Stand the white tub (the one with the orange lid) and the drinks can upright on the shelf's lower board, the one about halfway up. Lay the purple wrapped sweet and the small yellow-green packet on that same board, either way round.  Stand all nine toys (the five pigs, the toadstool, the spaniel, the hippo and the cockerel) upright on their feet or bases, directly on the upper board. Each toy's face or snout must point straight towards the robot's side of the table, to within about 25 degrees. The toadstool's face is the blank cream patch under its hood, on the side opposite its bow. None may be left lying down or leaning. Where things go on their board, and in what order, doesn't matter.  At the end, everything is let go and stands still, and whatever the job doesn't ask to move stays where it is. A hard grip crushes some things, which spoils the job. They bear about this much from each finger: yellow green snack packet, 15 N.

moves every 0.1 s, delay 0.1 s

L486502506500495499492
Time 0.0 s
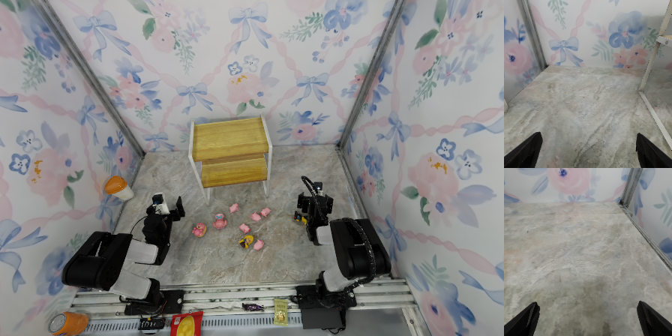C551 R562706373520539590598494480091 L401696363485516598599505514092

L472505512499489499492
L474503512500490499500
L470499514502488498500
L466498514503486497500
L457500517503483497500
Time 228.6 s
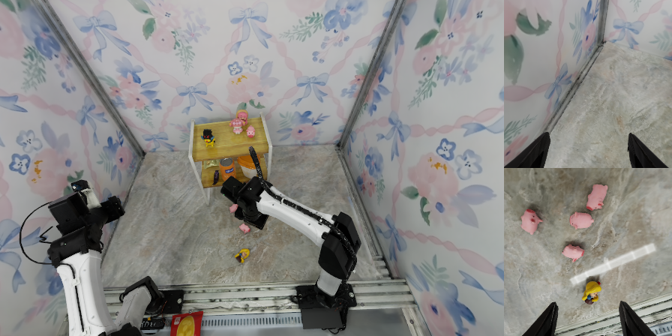C551 R493686332499599516588509453056 L369656335464556575590501543077

R490533468482510500500
R490535467482510500500
R490532469483510501500
R490529472485509501500
R492522476487508501500
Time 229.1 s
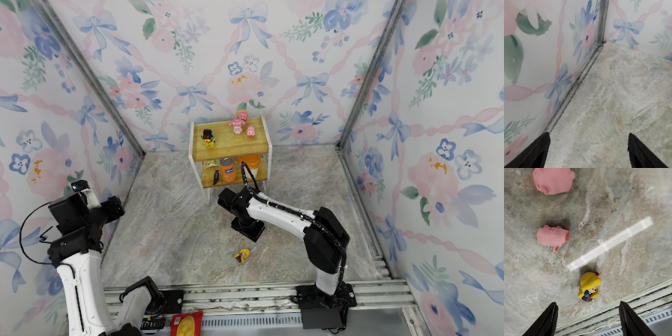C551 R489700323500600497583499444056 L369656335464556575590501543077

R492517479489507501500
R493514481490506500500
R495513482491505500500
R497512482492504499500
R500510483493504499500
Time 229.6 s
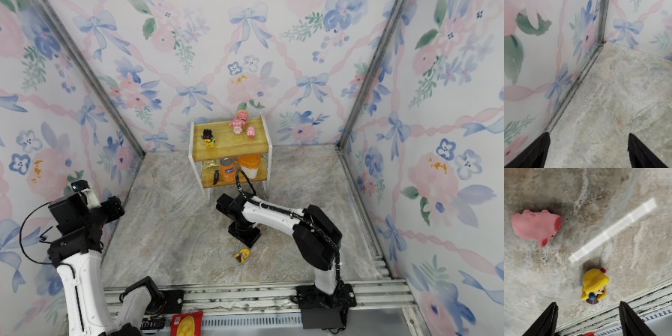C551 R484707320496599488579496439056 L369656335464556575590501543077

R500508484493503498500
R501508485493503498500
R501508485493503498500
R502507485493503498500
R503505485494502497500
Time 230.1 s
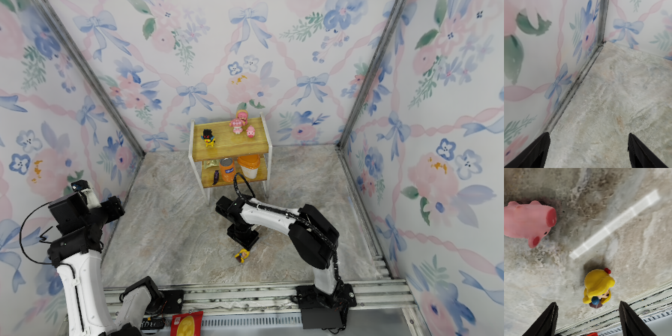C551 R483711318494599485577495437056 L369656335464556575590501543077

R504503486495501497500
R506501487495501497500
R507501487495501497500
R507501487495501496500
R507500488495501496500
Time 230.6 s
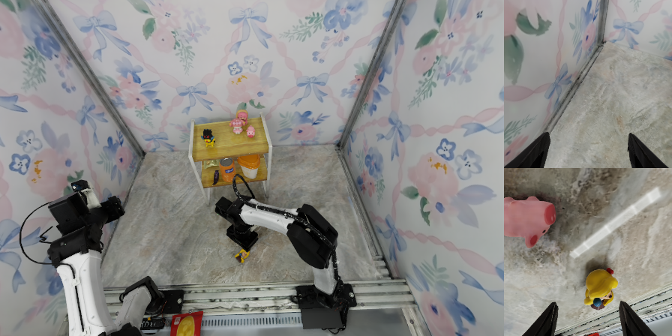C551 R482712318493599485577495436056 L369656335464556575590501543077

R507500489496501496500
R507500491496500497500
R506500494497500497500
R504500496
R502500499
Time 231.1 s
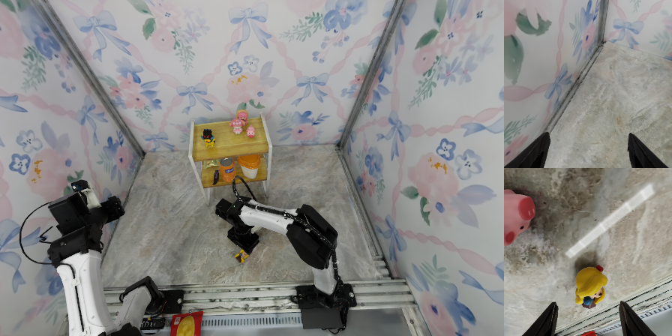C551 R484712315496598481576490436057 L369656335464556575590501543077

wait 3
R498499501
R498499501
R498499501
R498499501
R498499501
R498499501
R498506500502500500500
R497513498
R497517498503500500500
R499520498
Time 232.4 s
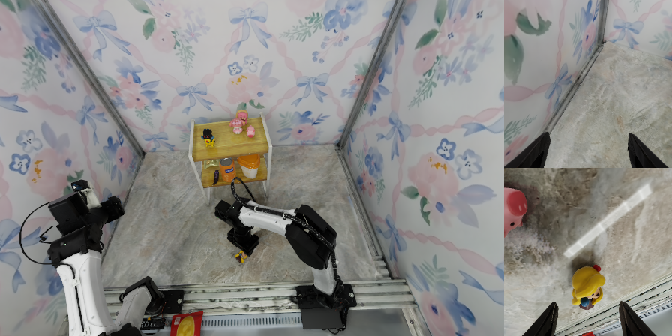C551 R483713313497598480577489437057 L369656335464556575590501543077

R500518500
R500515502
R500514502
R500513501
R500514501
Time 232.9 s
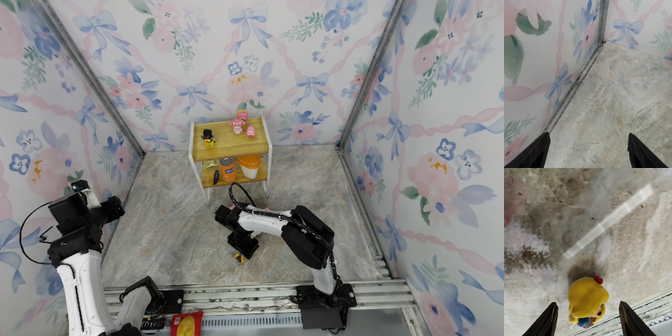C551 R483718312497598481577490436057 L369656335464556575590501543077

R501512501
R501509502
R502507502
R502505502
R502505501
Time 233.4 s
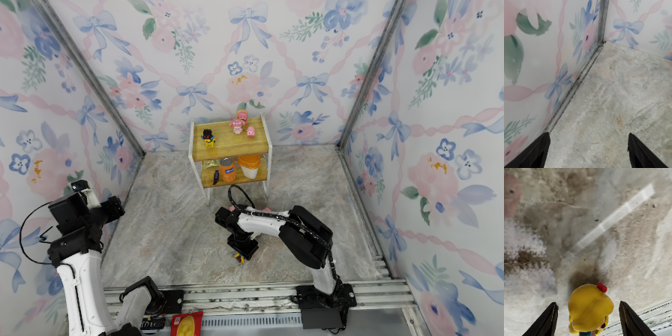C551 R482720312497598481577490436057 L369656335464556575590501543077

R503505501
R502504501
R501502501
hold
hold
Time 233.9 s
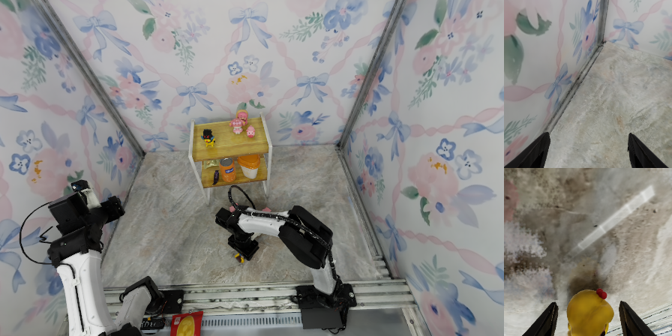C551 R483721312497598482576490436057 L369656335464556575590501543077

hold
hold
R500500500500499499495
R500500500500500499495
R500500500500500500493
R500499500500500500493
